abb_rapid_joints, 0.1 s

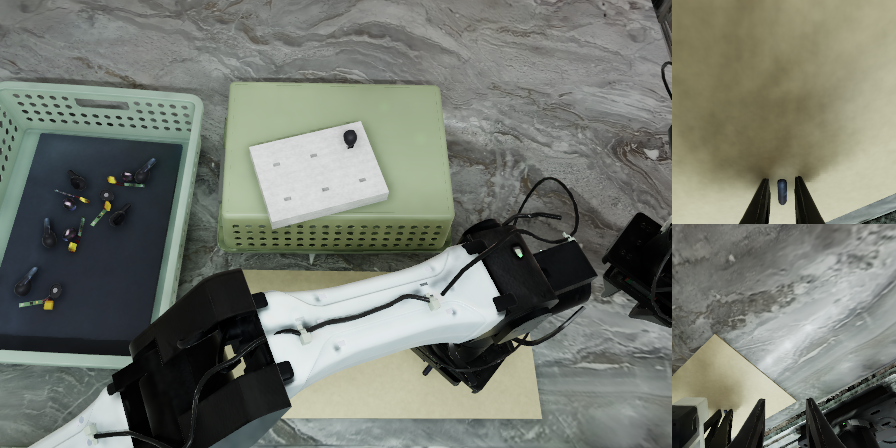R joints -8 77 56 -69 0 35, 208 -333 112, -1 1 -100, -68 -74 0, 30. L joints -69 146 129 -74 1 -27, 171 -152 16, -1 2 -100, -68 -73 0, 18. Camera 4 9 712, 43 -6 -90, -3 -100 6
T_ROB_R: MoveAbsJ [-7.8,77.1,56.4,-69.4,0.4,34.9], vmax, fine, tool0;
T_ROB_R: g_MoveTo 29.8;
T_ROB_L: MoveAbsJ [-69.2,146.4,129.4,-73.9,0.6,-26.7], vmax, fine, tool0;
T_ROB_L: g_MoveTo 17.7;

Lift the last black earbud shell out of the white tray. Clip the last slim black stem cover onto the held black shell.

T_ROB_R: g_MoveTo 29.6;
T_ROB_L: MoveAbsJ [-69.2,146.0,131.5,-76.0,0.2,-24.0], vmax, fine, tool0;
T_ROB_L: g_MoveTo 18.1;
